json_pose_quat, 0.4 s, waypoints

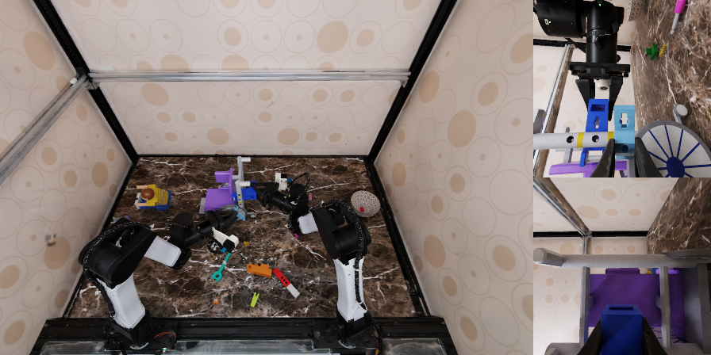R 449 -19 150, 50 86 0, -1 0 -100, 30. L 347 49 121, 56 -82 -11, -13 5 -99, 17. Camera -109 -58 888, 64 -1 -77, 0 -100 1
{"right": {"position": [0.449, -0.019, 0.150], "rotation": [0.683, -0.682, 0.187, -0.183], "gripper": 0.030}, "left": {"position": [0.347, 0.049, 0.121], "rotation": [0.169, -0.247, 0.703, -0.645], "gripper": 0.017}}

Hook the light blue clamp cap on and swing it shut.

{"right": {"position": [0.448, -0.019, 0.150], "rotation": [0.683, -0.682, 0.187, -0.182], "gripper": 0.024}, "left": {"position": [0.354, 0.050, 0.151], "rotation": [0.190, -0.184, 0.684, -0.680], "gripper": 0.012}}
